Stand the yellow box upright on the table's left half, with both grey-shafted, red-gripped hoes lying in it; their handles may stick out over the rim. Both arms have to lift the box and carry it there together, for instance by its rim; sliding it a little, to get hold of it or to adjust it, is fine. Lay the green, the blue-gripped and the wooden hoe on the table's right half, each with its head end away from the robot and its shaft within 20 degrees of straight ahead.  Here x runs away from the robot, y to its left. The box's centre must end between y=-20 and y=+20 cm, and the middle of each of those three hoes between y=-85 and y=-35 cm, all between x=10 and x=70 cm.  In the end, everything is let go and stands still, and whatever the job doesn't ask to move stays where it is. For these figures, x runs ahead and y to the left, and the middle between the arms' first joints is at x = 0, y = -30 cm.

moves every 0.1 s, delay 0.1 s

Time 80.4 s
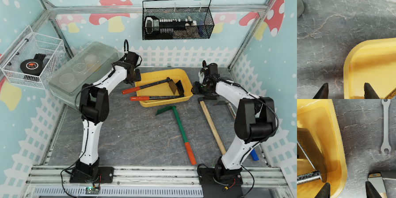C555 R570685394486586550598519495044 L478684415508586550598483514045

R491532512500500500500 L505534514
R492526509 L504530510
R494517507 L502527506
R495509506 L501522503
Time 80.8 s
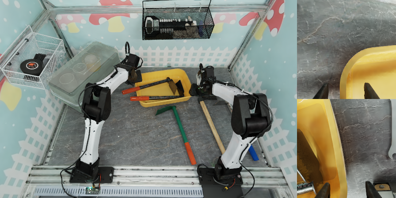C555 R569692396486586550598519495044 L479689418509585552597481513045

R496507505 L500519502
R496508504 L500519501497500501500
R496508503 L500519501497500501500
R496508502 L500518500497500501500
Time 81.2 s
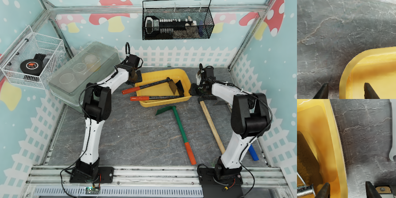C555 R569692397486585551598519496044 L479690419509585552597481513045

R497506501 L500510500
R499503501
L500497501
L500497501
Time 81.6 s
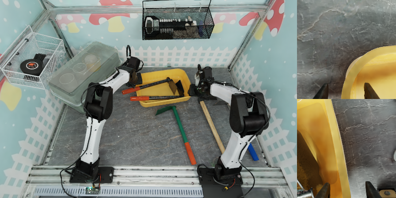C555 R568694397486585550598519495044 L479694418508586550598483514045

L500497501
L500497500
L500498500
L500497500
L500497500
L501498500
L501498500
R500500499500500500460 L500498500500500500460
R500500499499500500460 L499499499499500500460
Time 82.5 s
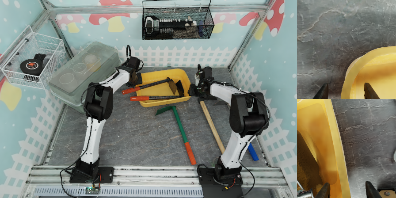C555 R567693398485585551598520496023 L479694418508586550598483514026

R503496496498500499478 L499493498499500500475
R501490493497494496486 L498487497499500501490
R501480492497493495487 L497475497499499502490
R500469492498492495488 L496464499499499502491
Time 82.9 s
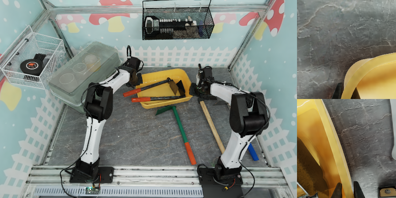C555 R569693397489587549597521485012 L480695415510589545598483511010

R497451494500490496489 L493446504502497501491
R493434498502489498491 L491431512506495500491
R487422499505487499492 L487422515510493498491
R484417497507487499492 L486418515513493497492
